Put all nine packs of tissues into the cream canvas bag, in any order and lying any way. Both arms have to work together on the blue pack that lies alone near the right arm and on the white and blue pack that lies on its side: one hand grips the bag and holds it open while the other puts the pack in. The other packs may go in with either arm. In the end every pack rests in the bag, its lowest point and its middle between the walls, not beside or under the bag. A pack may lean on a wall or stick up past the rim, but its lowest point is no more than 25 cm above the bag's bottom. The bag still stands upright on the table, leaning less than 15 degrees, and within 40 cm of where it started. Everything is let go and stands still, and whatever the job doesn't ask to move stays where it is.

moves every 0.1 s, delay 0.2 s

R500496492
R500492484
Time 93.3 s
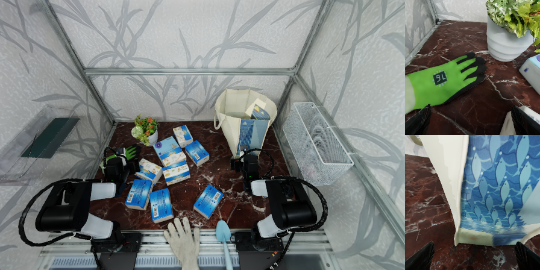C549 R550700383501545589599487505095 L395702378485548586598500518095

R494483472498498499500
R488475466496496499500
R473474479487491497500
R465482492477488495500
R456488507468485492500
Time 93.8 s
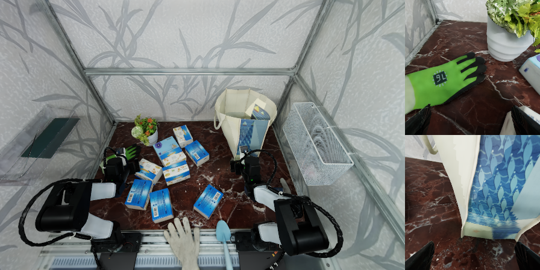C549 R547692376498544590599487509095 L395702378485548586598500518095

R453491510465483491500
R450497508462482490500
R450501504461481490500
R450501502463481490500
R452500500466482491500
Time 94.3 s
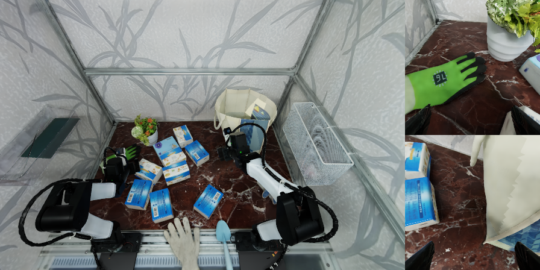C549 R527680385486569571593486532095 L395702378485548586598500518095

R452502499469483492500
R453504498472484493500
R454512499476485495500
R455520499479486496500
R467532497484489497500
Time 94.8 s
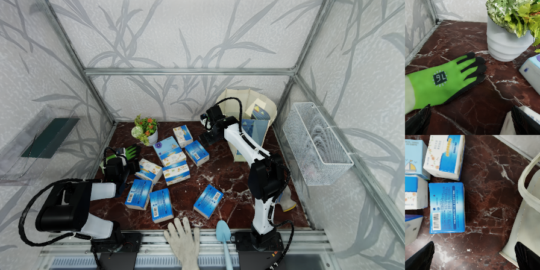C549 R505676396480588543583492555095 L395702378485548586598500518095

R478539495488492498500
R491535491491496499500
R496526494494498500500
R496517496497498500500
R496510499
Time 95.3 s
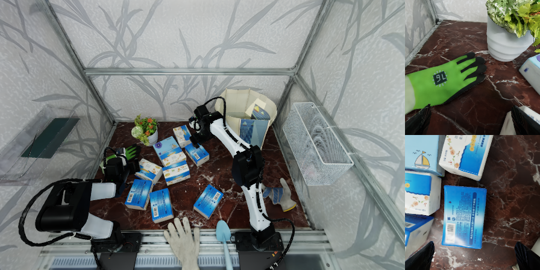C549 R494687397479594527577498564095 L395702378485548586598500518095

R496507499
R496506498
R496507498
R496507497
R497507497
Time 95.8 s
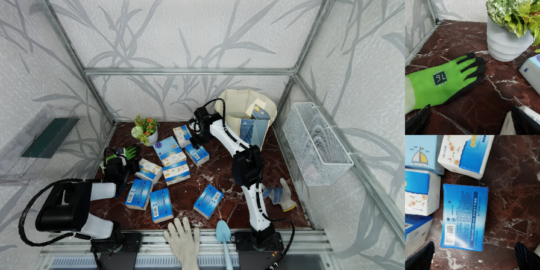C549 R494688397479594527577499564095 L395702378485548586598500518095

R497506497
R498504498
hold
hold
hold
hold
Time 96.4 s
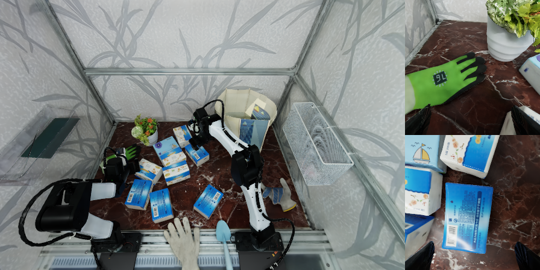C549 R493690396479594525576500565095 L395702378485548586598500518095

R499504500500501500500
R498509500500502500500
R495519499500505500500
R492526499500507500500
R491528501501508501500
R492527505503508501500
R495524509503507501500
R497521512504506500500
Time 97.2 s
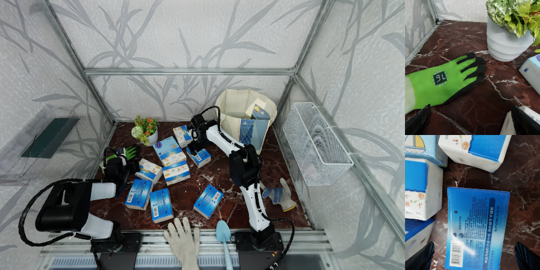C549 R490700394479595522577502564095 L395702378485548586598500518095

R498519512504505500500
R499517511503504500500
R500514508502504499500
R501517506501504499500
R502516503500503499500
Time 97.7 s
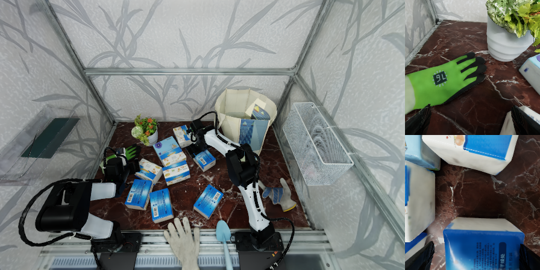C549 R489707396479594526579501561095 L395702378485548586598500518095

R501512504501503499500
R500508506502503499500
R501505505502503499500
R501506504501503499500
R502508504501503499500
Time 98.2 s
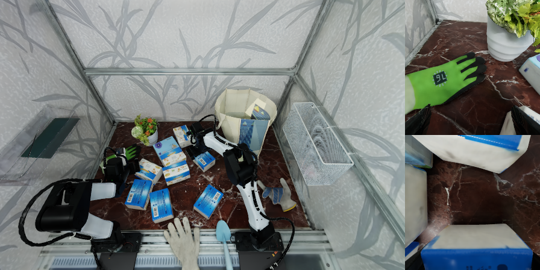C549 R488713396479595525579501561095 L395702378485548586598500518095

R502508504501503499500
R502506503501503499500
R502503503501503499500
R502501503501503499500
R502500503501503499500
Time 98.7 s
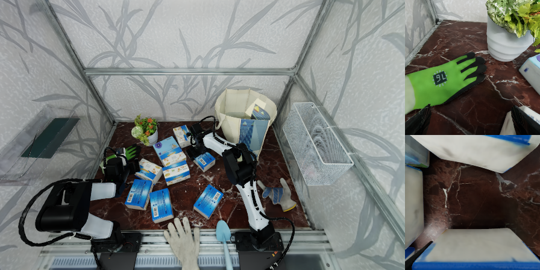C549 R488716397479595525579501561095 L395702378485548586598500518095

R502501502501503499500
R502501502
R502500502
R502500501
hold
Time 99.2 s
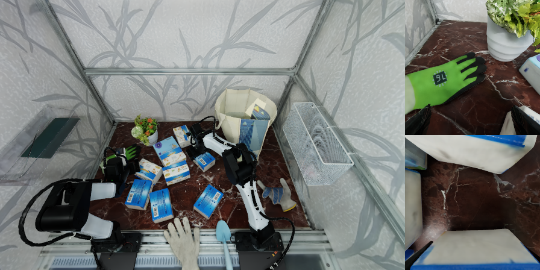C549 R488716397480594526580501559095 L395702378485548586598500518095

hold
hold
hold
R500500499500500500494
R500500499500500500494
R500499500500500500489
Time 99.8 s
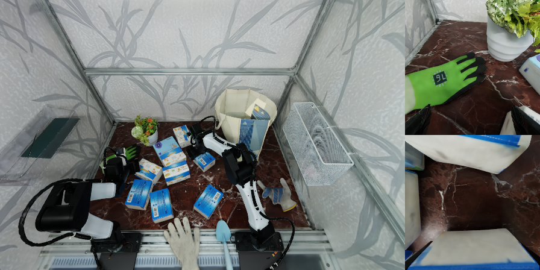C549 R488716397481594527581500559094 L395702378485548586598500518095

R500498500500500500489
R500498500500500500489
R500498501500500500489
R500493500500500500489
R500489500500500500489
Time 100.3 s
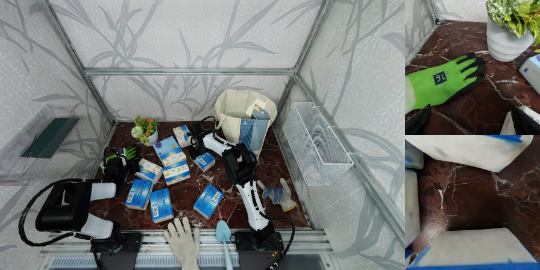C549 R488716397481595526581500559079 L395702378485548586598500518095

R501472498500500500494
R502455497500500500494
R505430500503501503494
R509410503506502505504
R515394506510505508500
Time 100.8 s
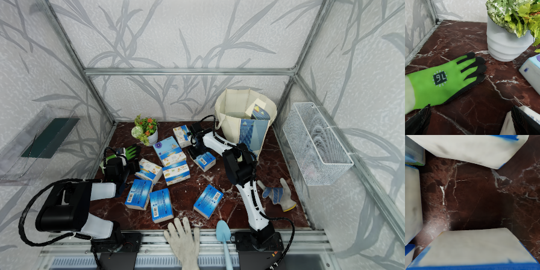C549 R489713396482595524581500559078 L395702378485548586598500518095

R520385510513507510500
R526386513516509512500
R529392514516510513500
R530398513517511514500
R529399514518511515500
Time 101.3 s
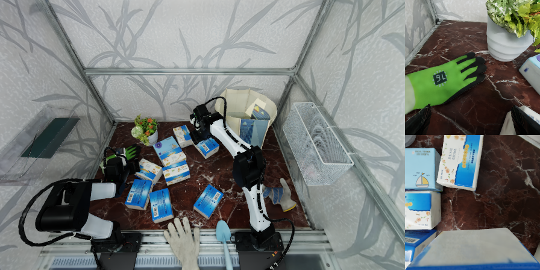C549 R493680402477589538585500553078 L395702378485548586598500518095

R532399515521511516500
R534397517523511517500
R540399522525512517500
R544399527528512516500
R551414535528511514500
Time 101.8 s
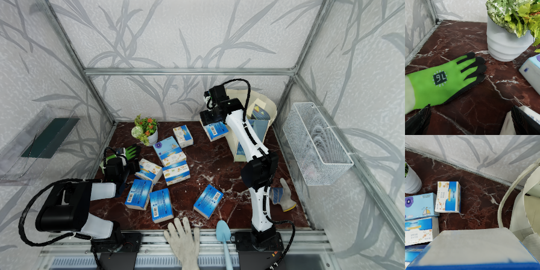C549 R506650411473576559592503539078 L395702378485548586598500518095

R556428543527510512500
R559458548521508508500
R559483553516506506500
R554517550507504502500
R551539545501502500500
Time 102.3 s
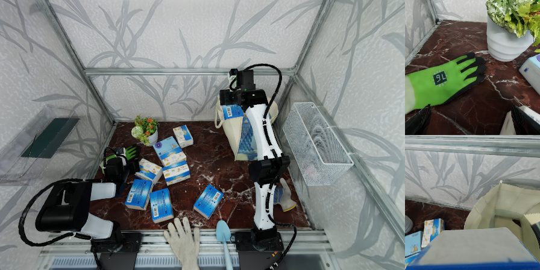C549 R531629428477554581597508522078 L395702378485548586598500518095

R544554532494499498500
R539559523491497498500
R533562513488497499500
R530563505485497499500
R524559494483498499500
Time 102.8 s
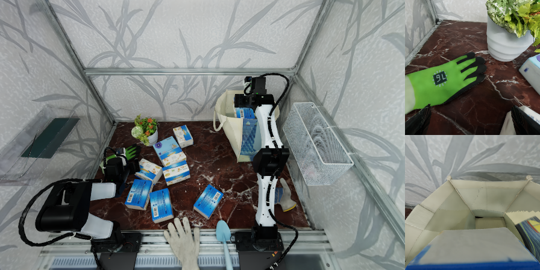C549 R552655441483564575599510514078 L395702378485548586598500518095

R520558487481498499500
R514547479481499498500
R511540475481499497500
R509531472482500495500
R510526470483501494500
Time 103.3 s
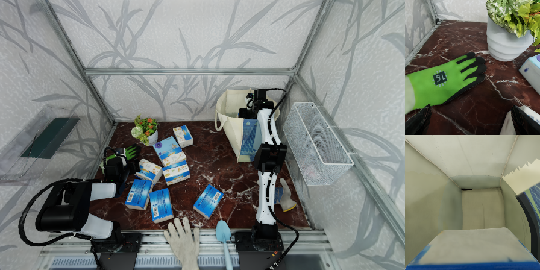C549 R560682436485583553599512510078 L395702378485548586598500518095

R509522468483501493500
R508524465481500492500
R508524464481500491500
R507527464480500491500
R504529467482500493500
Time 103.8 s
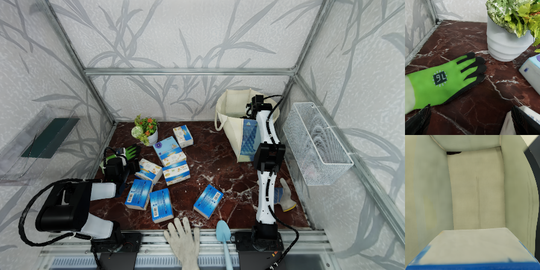C549 R563692427492593536600507505078 L395702378485548586598500518095

R502530469484499495500
R501526478489499497500
R502516490496499498500
R501501501
R501495504504499499500
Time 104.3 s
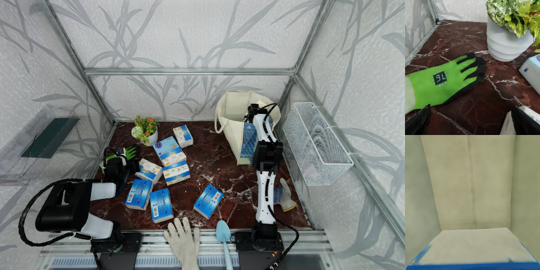C549 R564706416498599515600501503078 L395702378485548586598500518095

R500489504504499499500
R500488503504499499500
R500487501503499500500
R500487500503499500500
R499486499
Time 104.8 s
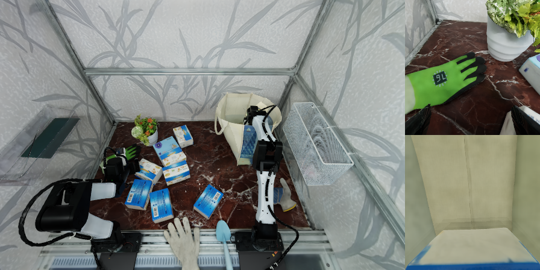C549 R564709417499599515600501503078 L395702378485548586598500518095

R499486499
R499487500
R500490501
R499496500
hold
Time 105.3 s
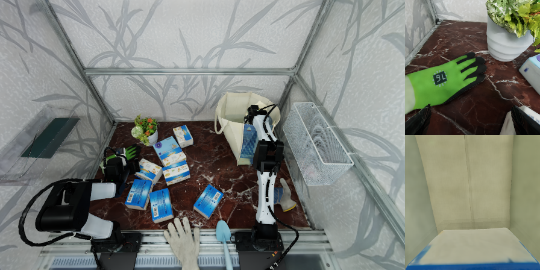C549 R564707417499598517600500503078 L395702378485548586598500518095

hold
hold
hold
hold
R500499501500499500518
R500499501500500500518
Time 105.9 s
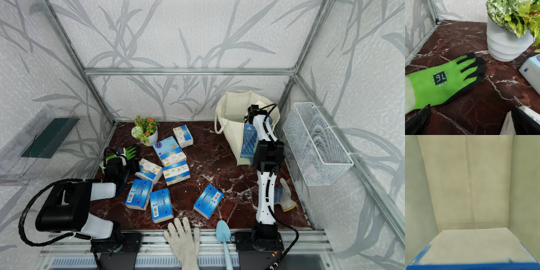C549 R564706416499598517600500504078 L395702378485548586598500518095

R500499501500500500511
R501498501
R500495500
R500492499
R500484497
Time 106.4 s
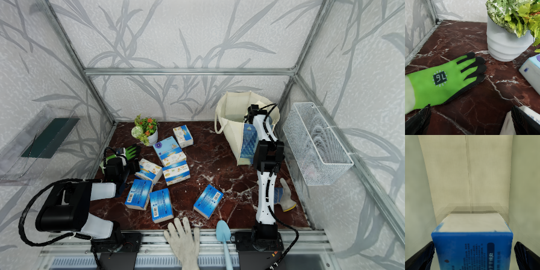C549 R564706417499598518600500504094 L395702378485548586598500518095

R501475495
R501470498501500500500
R501473499501499500500
R500483505503499501500
R500488513507498501500
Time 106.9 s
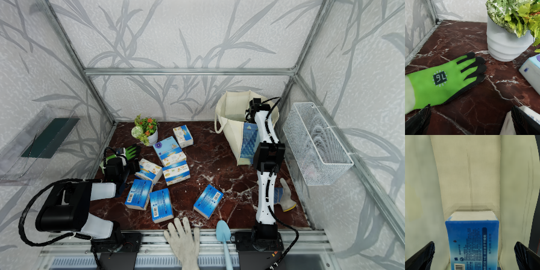C549 R564693419499597524600499505094 L395702378485548586598500518095

R501496520508498501500
R502494526512499501500
R503484533517499501500
R503480535519499501500
R504464535522500499500
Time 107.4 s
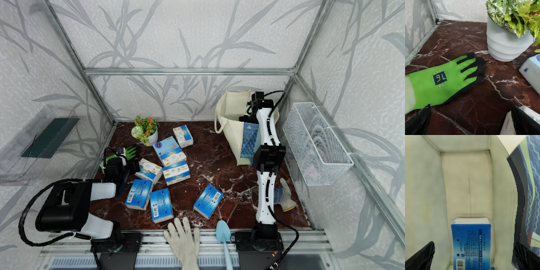C549 R564684424500593536600498506094 L395702378485548586598500518095

R504450535525501497500
R508431528527505494500
R511415522529508492500
R519406505527515492500
R526404491525521495500
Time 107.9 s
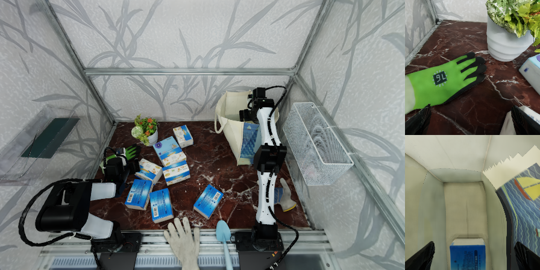C549 R565674433502584555600494505094 L395702378485548586598500518095

R539417475519529499500
R549434465514534503500
R555460461508536506500
R560478459504536507500
R552496467500531506500
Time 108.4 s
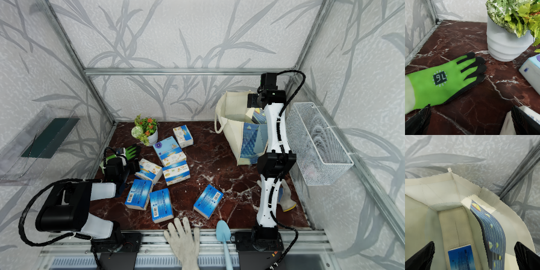C549 R573641427521566572597491479094 L395702378485548586598500518095

R541509476498524505500
R525519488498516504500
R515523495499510502500
R509513500503506501500
R508499505507505500500
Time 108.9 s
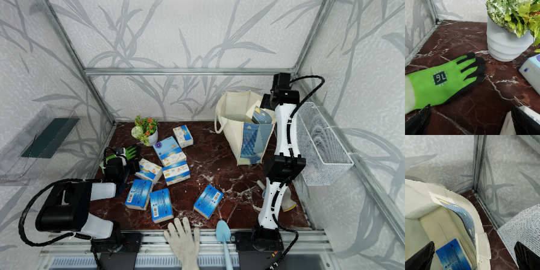C549 R588641416537571560588495452094 L395702378485548586598500518095

R509489507509505499500
R508487507509504499500
R508491505507504499500
R508493504505504499500
R508494504505504499500
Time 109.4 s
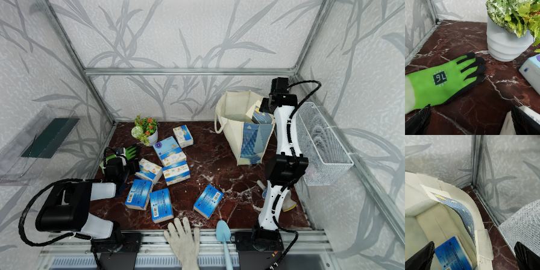C549 R588645415537571560587495451094 L395702378485548586598500518095

R508494504505504499500
R507495503504504500500
R506496501503503500500
R504497500
R502498500
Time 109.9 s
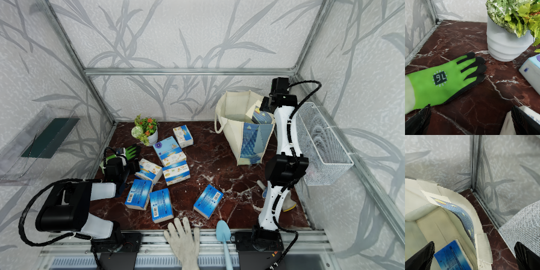C549 R589644416539569561586497449094 L395702378485548586598500518095

hold
hold
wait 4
R500505498498499501494
R501508497497498501494
R503517495494497503489
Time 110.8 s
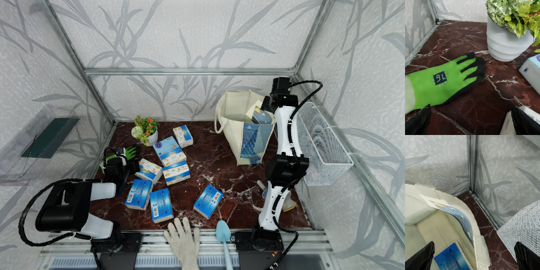C549 R590643416540568562585497447093 L395702378485548586598500518095

R503522494493496504489
R501519495494496504489
R498519497494495504489
R495516500495494503489
R495516500495494503489
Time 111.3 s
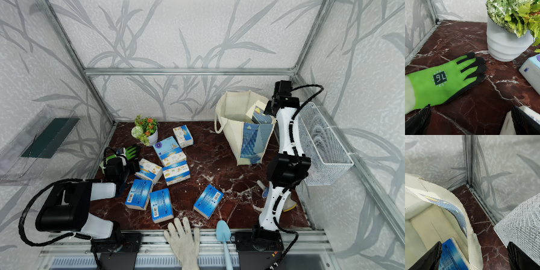C549 R593649414539572557585497447075 L395702378485548586598500518095

R496516500495495503489
R496514501496495503491
R496514501496496503495
R496517501495496503500
R496518501495496503500
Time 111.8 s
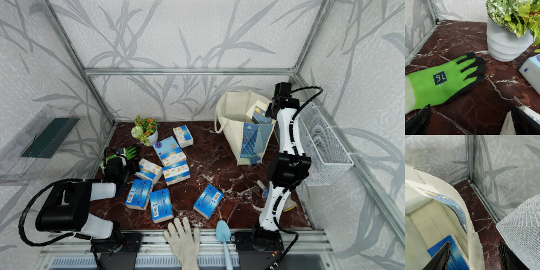C549 R592652414535575556586497449057 L395702378485548586598500518095

R497517501495496502500
R497516501495496502500
R497513502496496502500
R497512502496496502500
R498512502496497502500
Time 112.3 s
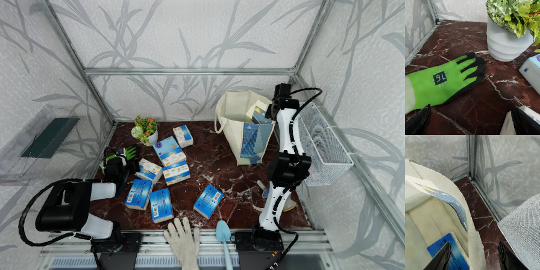C549 R592654413534576555587497450056 L395702378485548586598500518095

R498512502496497501500
R498511502496497501500
R498510502497498501500
R499508502
R500503501
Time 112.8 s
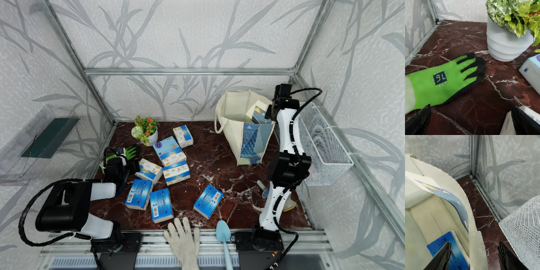C549 R592655413532578554588497453056 L395702378485548586598500518095

hold
hold
hold
R500499501500500500494
R500499501500500500494
R500499500500500500489
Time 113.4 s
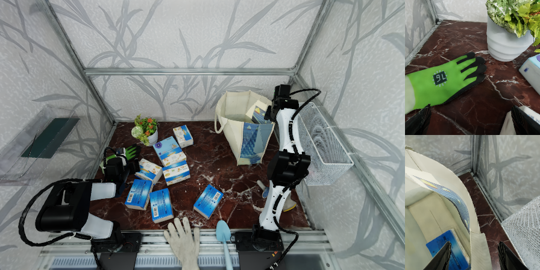C549 R591657414531579553588497453054 L395702378485548586598500518095

R500500499500500500489 L500499500
R500500499500500500489
R500500499500500500489
R500500499500500500489
R500500500500500500489
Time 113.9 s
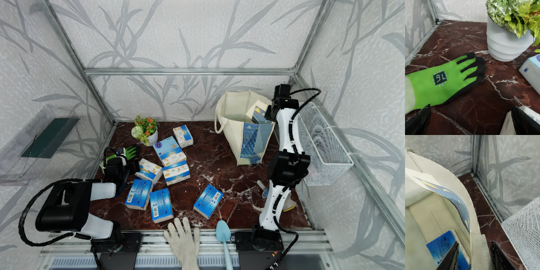C549 R591657414531579553588497453036 L395702378485548586598500518095

R497500497500500500489 L501496494
R493501494500500500489 L502494489
R483501486500500500489 L508485472500501500500
R475498479501500500491 L514480458498502499500
R464494472502500500493 L536481454492507497500
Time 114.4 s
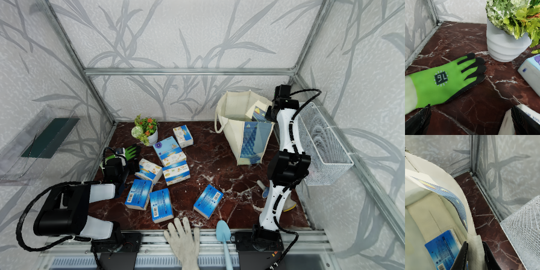C549 R592659412531580552588496453013 L396699375485547587598500518095

R459491469503501499495 L554489457484511494500
R458495465501502500495 L567503458474516494500
R458498464500502500495 L569507459468516496500
R465499466500503501504 L567505457467516500500
R472500467500503501500 L565503454467516502500
